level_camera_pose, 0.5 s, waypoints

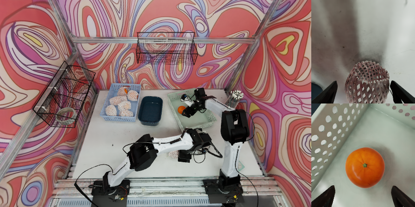R 226 829 609, -38 86 33, 68 2 73, 83. L 149 824 307, -13 97 21, -9 20 -98, 84. Camera 885, 0 77 63, 100 0 0
R557707402462586533568502573083 L537706327487597521491520402084

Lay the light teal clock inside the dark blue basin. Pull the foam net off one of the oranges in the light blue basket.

R570689383474589538588505547083 L527690331489597519514521403085
